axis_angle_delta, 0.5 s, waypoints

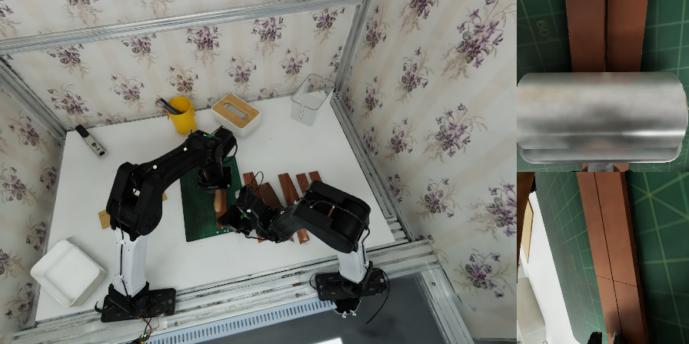R 230 68 20, 26 78 -57, -17 -55 -82, 6. L 329 72 45, -8 0 -100, 1 -100 0, 22. Camera -96 -36 877, 50 -3 -86, -9 -100 -1

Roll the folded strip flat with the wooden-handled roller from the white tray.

right position: -0.5 -1.5 -2.0; rotation: -0.85 0.49 -0.20 5.1; gripper: 0.6
left position: 3.6 -0.1 -0.9; rotation: 0.90 0.39 -0.18 0.2; gripper: 0.0
